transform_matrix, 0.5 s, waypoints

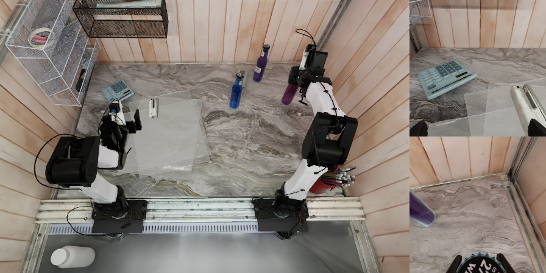R 510 -409 189, 77 -15 -62, -20 -98 0, 30. L 375 311 108, 98 2 -20, 2 -100 0, 95. Camera -165 -12 924, 46 -1 -89, -1 -100 0
right matrix: 0.611 -0.198 0.766 0.510 -0.125 -0.980 -0.154 -0.409 0.781 -0.002 -0.624 0.189; gripper: 0.030
left matrix: 0.199 0.018 0.980 0.375 0.006 -1.000 0.017 0.311 0.980 0.002 -0.199 0.108; gripper: 0.095

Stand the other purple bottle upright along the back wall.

right matrix: 0.539 -0.206 0.816 0.515 -0.112 -0.978 -0.173 -0.411 0.835 0.002 -0.551 0.226; gripper: 0.000
